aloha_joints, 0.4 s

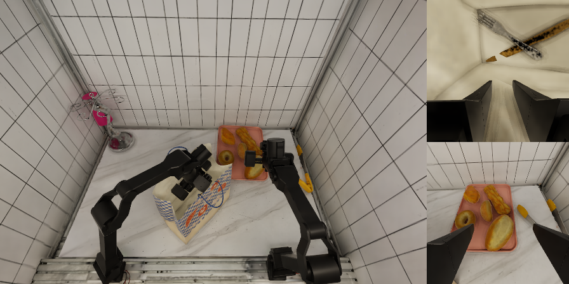R joints 5 75 60 -23 6 6, 392 -286 218, 79 -4 -62, -6 -100 -2, 86. L joints -46 111 98 -62 -6 84, 311 12 134, 24 -11 -97, -75 61 -25, 29. Camera -123 -58 915, 65 -1 -76, -1 -100 1
[-0.794, 1.942, 1.703, -1.087, -0.099, 1.465, 0.34, 0.088, 1.316, 1.051, -0.406, 0.101, 0.103, 1.00]

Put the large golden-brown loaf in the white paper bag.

[-0.813, 1.856, 1.732, -1.081, -0.157, 1.489, 0.34, 0.173, 1.457, 0.777, 0.098, 0.254, 0.244, 1.00]
